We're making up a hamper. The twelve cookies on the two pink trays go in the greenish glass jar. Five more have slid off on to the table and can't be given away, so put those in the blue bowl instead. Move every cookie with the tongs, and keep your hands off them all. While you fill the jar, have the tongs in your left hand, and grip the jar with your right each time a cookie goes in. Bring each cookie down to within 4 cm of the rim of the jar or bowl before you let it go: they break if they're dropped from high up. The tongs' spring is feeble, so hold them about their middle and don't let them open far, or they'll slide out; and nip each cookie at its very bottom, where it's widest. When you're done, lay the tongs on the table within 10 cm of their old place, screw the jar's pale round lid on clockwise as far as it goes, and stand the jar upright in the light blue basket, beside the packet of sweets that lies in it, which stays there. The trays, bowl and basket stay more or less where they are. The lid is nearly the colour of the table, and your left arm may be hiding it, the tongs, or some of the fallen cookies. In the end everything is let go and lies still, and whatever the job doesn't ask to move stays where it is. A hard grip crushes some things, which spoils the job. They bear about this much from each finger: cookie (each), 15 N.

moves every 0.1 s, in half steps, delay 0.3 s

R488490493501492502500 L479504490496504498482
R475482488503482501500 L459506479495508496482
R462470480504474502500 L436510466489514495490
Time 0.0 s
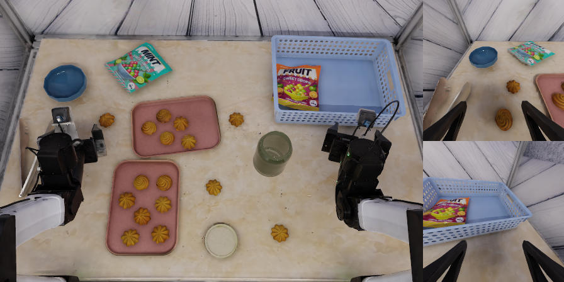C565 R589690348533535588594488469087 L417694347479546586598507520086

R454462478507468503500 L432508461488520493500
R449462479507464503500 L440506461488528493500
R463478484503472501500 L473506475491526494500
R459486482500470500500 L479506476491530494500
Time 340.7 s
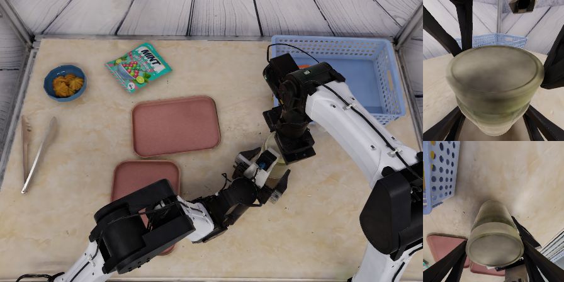C565 R542686335499600498530499405079 L541703331562524575577499436082

R500508500
R500508500
R500508500500500500514
R500506500500500500507
R500504500500498500505
R501496497
R501492497
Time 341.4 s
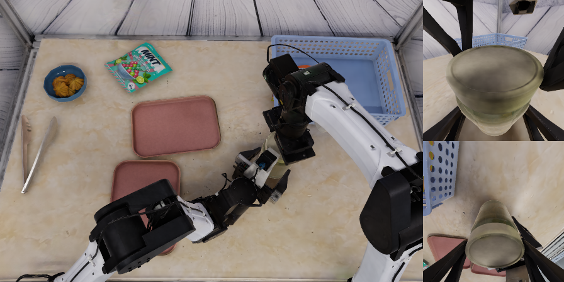C565 R542687335499600499528499404083 L541703331562524575577499436082

R501492497
R501490497
R502488499
R502488499
R502488499
R502488499500482500500
R502488499500470500500
R500488500500444500500
R500488500501424502500
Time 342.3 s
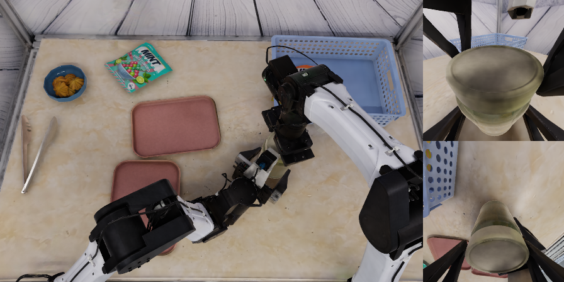C565 R542688336499600499529499404085 L541703331562524575577499436082

R500488500501410502500
R500490500501404502500
R500490500501400502500
R500490500501398502500
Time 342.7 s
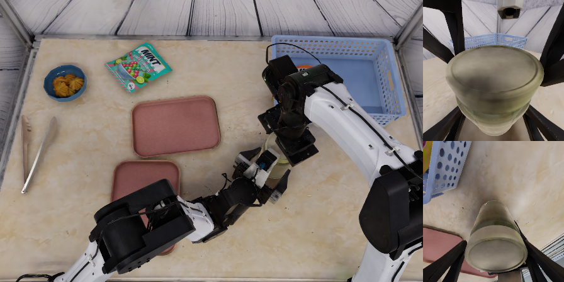C565 R542687335499600498547499412085 L541703331562524575577499436082

R500490500501398502500
R500490500501396502500
R500490500501410502500
R500490500501424502500
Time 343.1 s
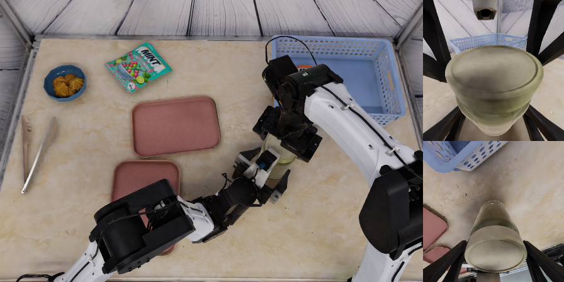C565 R541687335499600498585499447085 L541703331562524575577499436082

R500490500501450502500
R500490500501470502500
R500490500501484502500
R501490502501492502500
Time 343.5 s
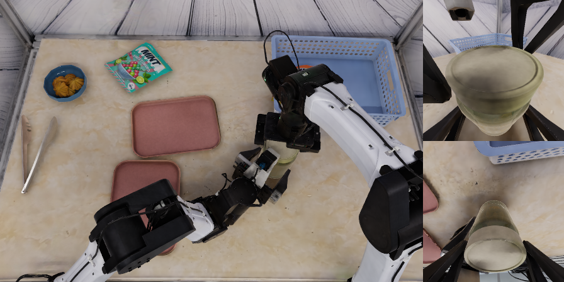C565 R541687334500600498599500485085 L541703331562524575577499436082

R501490502501496502495
R499490503501500502495
R499490503503502501493
R499494503501504502493
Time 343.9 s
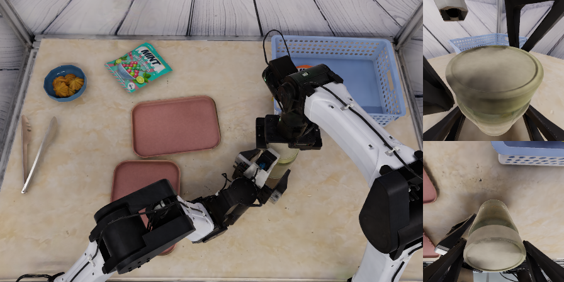C565 R541687333500600497600500495085 L541703331562524575577499436082

R501496502501504502493
R501496502501504502495
R498496501501502502495
R498500501501502502507
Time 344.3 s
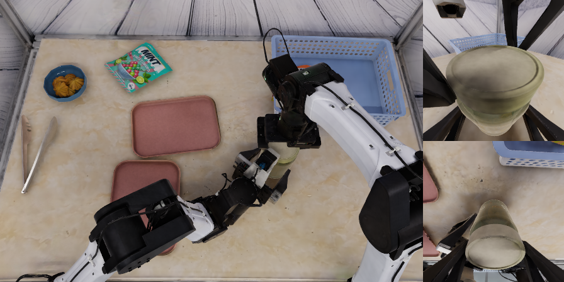C565 R541687334500600497600500496079 L541703331562524575577499436082

R498502501
R500502500502516499500
R500502500502530499500
R500502500502556499500
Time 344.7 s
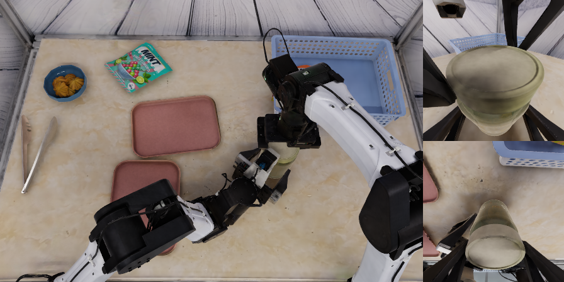C565 R541687334500600497600500496079 L541703331562524575577499436082

R501502502500576500500
R501502502500590500500
R500502500500598500500
R500502500500604500500
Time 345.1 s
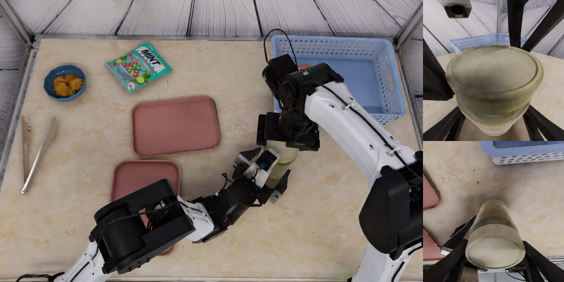C565 R541687334500600497598500482079 L541703331562524575577499436082

R500502500501608502500
R498502501501598502500
R494504499502590503500 L498498504502498499482
R493504500501570504500 L496496505503496501482
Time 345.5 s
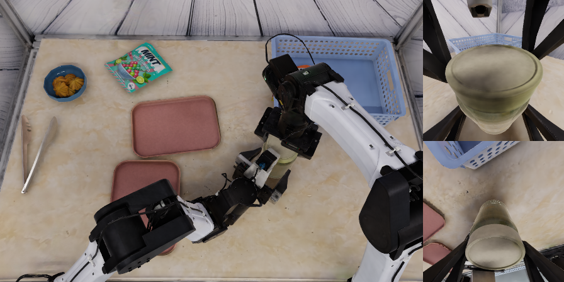C565 R542686335501600498584498446079 L541703330563524574576498435080

R493504500501556504500 L495496506503496501491
R491504501501546504500 L495496506503494501491
R492504503502540506500 L493496507503494501491
R492504503501538504500 L495496506
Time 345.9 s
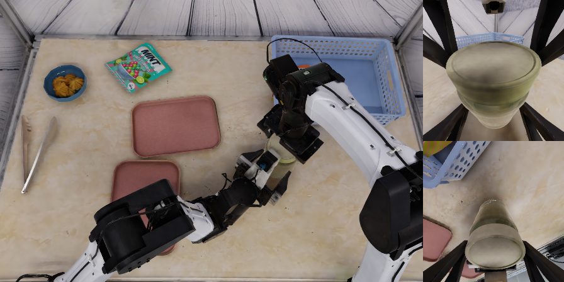C565 R543686335502600498567497426080 L541704330565524572575498434078

R492504503502536503500 L494496509502494499490
R492504503502532503500 L495496506
R493504505502528503500 L495496506
R493504505502522503500 L495496506
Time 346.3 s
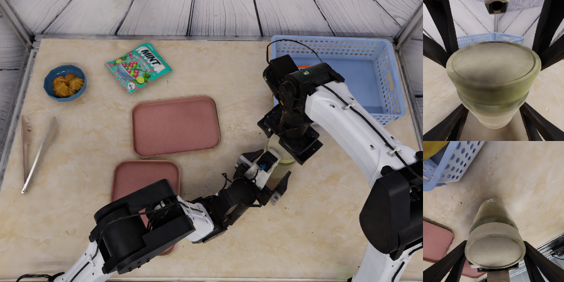C565 R543686334501600497563497423080 L541704330565524572575498434078

R498504504501514502500 L496496505
R501504502 L501496502
R504504499 L504496499
R505502497501494497500 L506496498
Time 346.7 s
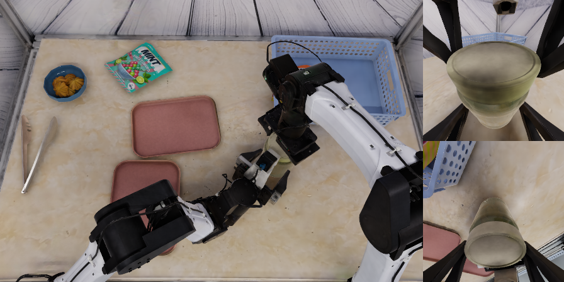C565 R542686335499600498552499415079 L541704330562524574577499436078

R505502497501492497500 L506496498
R506502498501492497500 L506496498
R505502497498492497500 L506496498
R505502497498492497500 L506496498
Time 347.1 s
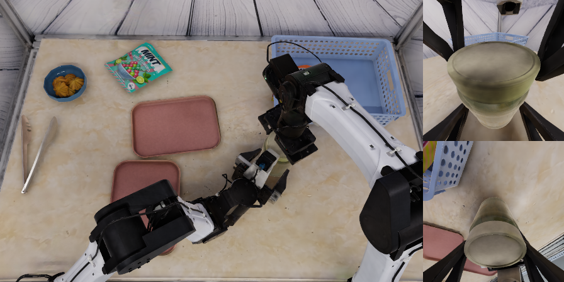C565 R541686335498600499549500413078 L540704331561524575577499437078

R505502497498492497500 L506496498
R505502497498492497500 L505496497
R504502499498504497490 L506496498
R504502499499518498490 L506496498
R504502499499530498490 L505496497
R503502501499542498490 L505496497
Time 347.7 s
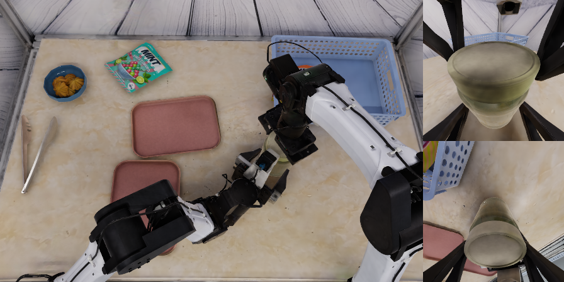C565 R541686335498600499549500413078 L540704331561524575578499437077

R502502499499540498490 L505496497
R500502500499538498490 L503496498
R500502500500534500490
R500502500498534501490
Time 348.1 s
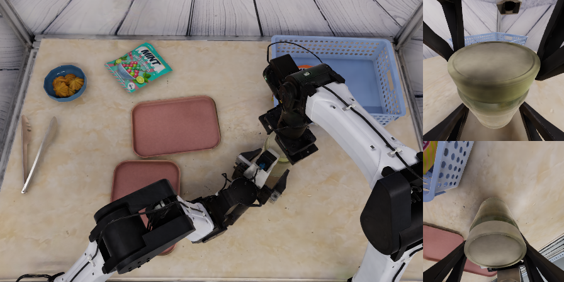C565 R542686335498600499548500412078 L541704331563524574576499435077

R500502500498534501490 L497498502
R499502498498532501490 L498498504
R497502499498532501490 L496498505
R497502499498532501490 L496496505
R497502499498532501490 L496498505
R497502499498530501490 L496498505
R497502495497514502490 L499496503502500499488
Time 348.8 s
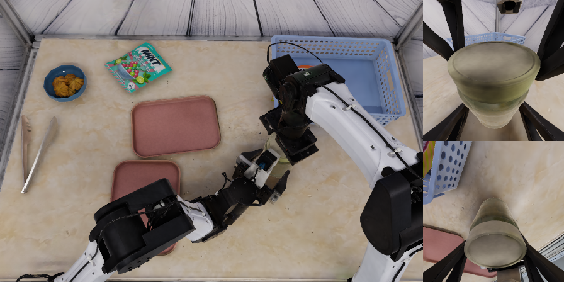C565 R542686335499600499546499411078 L541704330564524573576498434077

R495502493 L503496501502502499491
R495502489494490502490 L504494499502504499494
R495502486494484502490 L504494499
R495502486494484502490 L504494499
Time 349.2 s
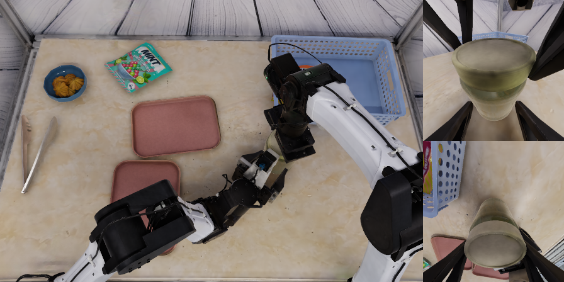C565 R543686337500600502528502404078 L540704330561525575578499437064

R495502486494484502514 L504494499
R495502486494484502509 L504494499
R495502486493486500507 L504494499
R504502495498490497500 L504494499
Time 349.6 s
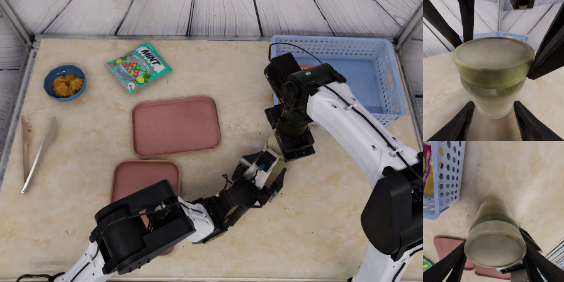C565 R543686337500600502527502404078 L540704330561525575578499437062

R506502498498494494500 L503494501
R507502500499498496500 L503494501
R508498504 L501494502
R508492509 L501494502
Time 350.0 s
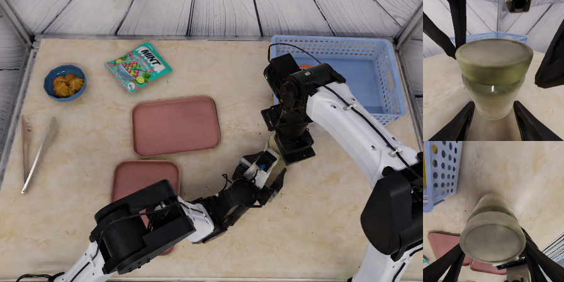C565 R542686336497600500532501405085 L540704330562525574577499436061

R511488512 L501494502
R512486514 L501494502
R510488515 L501494502
R510488515505504497500 L501496502
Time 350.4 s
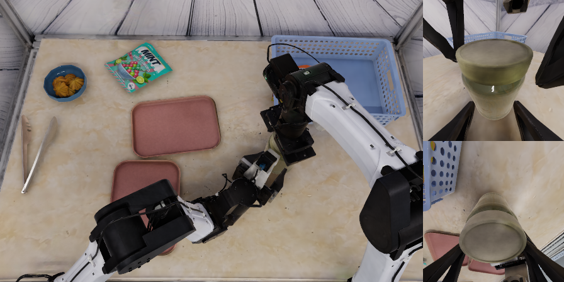C565 R541686335497600498534499406085 L541704330563525574576499435061

R509492516506490498500
R509492516506476498500
R510492518507450500500
R510492518507430500500
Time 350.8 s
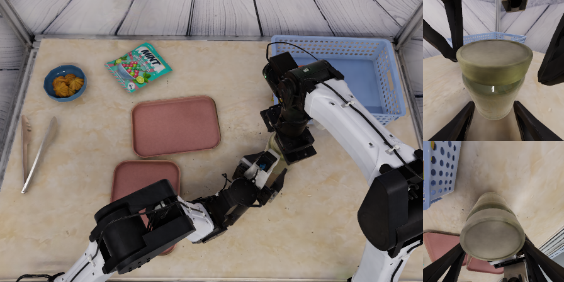C565 R542686335498600496535497407085 L541704330563525573576499435061

R507492522508416502500
R505492525511408502500
R505494528512404504500
R503494529512402504500
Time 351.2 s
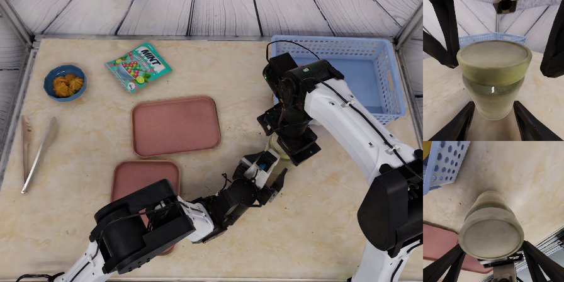C565 R542686334499600494558496418085 L541704330563524574576499435061

R503494529512400504500
R504494531512400504500
R503494532513414505500
R502494538516428506500 L499504498
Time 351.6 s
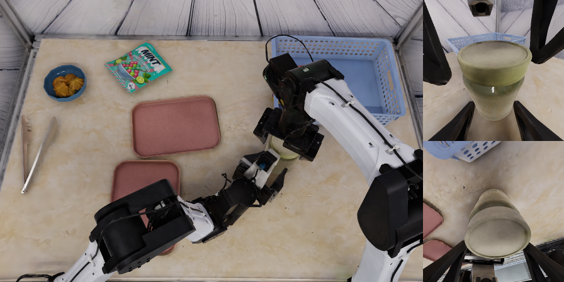C565 R541686333499600493586497448085 L541704330563524574576499435061

R499494542518454505500 L499504496
R499494537517472503500 L499504496
R499494534515484504500 L499504496
R500494532513490505500 L499504496
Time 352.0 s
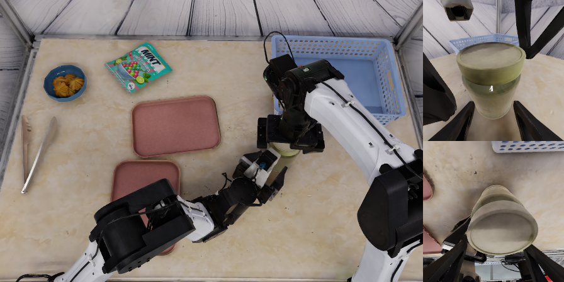C565 R542685331501600491600498492086 L541703331563523574576500436061

R500496532513492505495 L499504496
R499496530512494504495 L499504496
R496496527512496504493 L501502497
R496498519508498504493 L501502497
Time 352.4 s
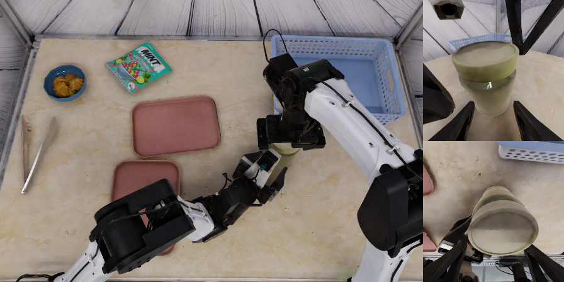C565 R542685332502600493600498500086 L541703331563524574576501435061

R496498512505500504493
R493498505502502503493
R494498502502504503493 L499502498505502504500
R494498502501506502493 L499502498506502505500
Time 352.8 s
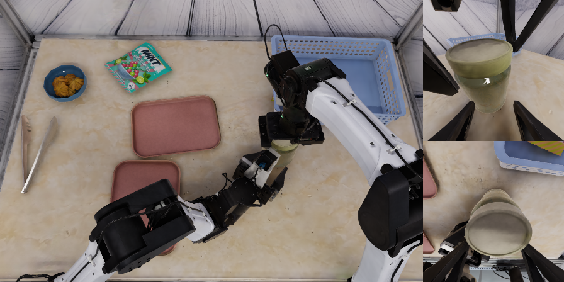C565 R542685335502600497600498504078 L541703331563524574577497436061

R494498502501506502493 L499502498506502505500
R496498501501506502495 L499502498505502507500
R496498501501504502495 L499502498503502505500
R496504501501504502507
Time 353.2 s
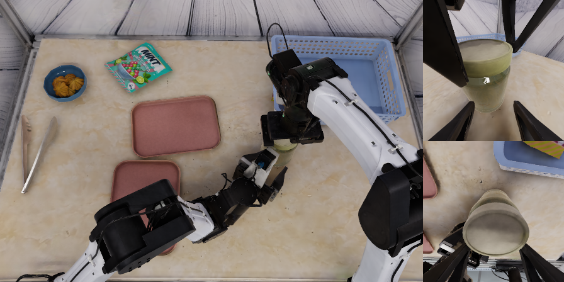C565 R543685335501600497600499504073 L541703330563524574577495436061

R497510499
R497514499
R498514501501516502500
R498514501500530500500
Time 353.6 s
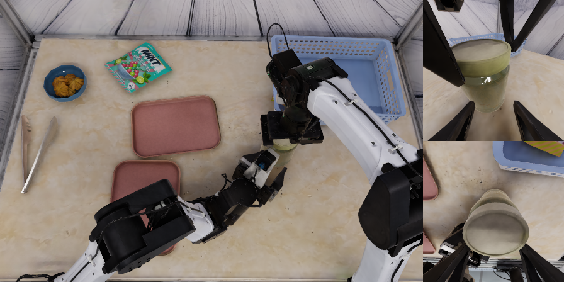C565 R542685335501600497600499502073 L541703331563524574577498436061

R498514501500556500500
R499514503502578499500
R502512503501594497500 L503500498
R506512501499602496500 L505500497
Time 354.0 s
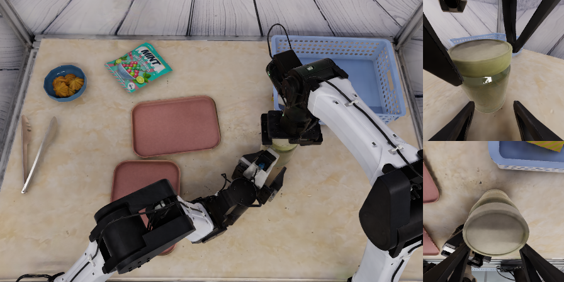C565 R542685335499600497600500494073 L540703331562524575577499436061

R509512499498606494500 L503500498
R511512495495608493500
R512512492495608493500
R512512492495608493500
